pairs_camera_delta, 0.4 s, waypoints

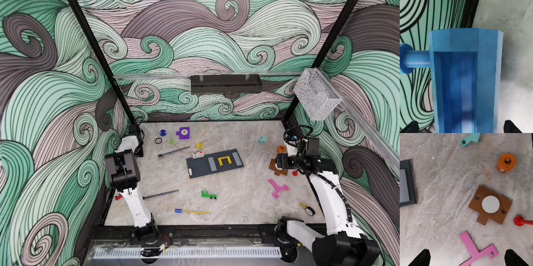R 410 132 786, 1 9 100, 100 -2 -1, 70. L -427 138 985, -53 47 70, 83 11 55, 80. Camera 905, -2 -64 -77

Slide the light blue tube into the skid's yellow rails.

R: rotation rx=+0.0 ry=+0.0 rz=+0.0 grip=-1 | L: position x=-7 y=+7 z=+17 rotation rx=+1.1 ry=+1.0 rz=+0.4 grip=-1
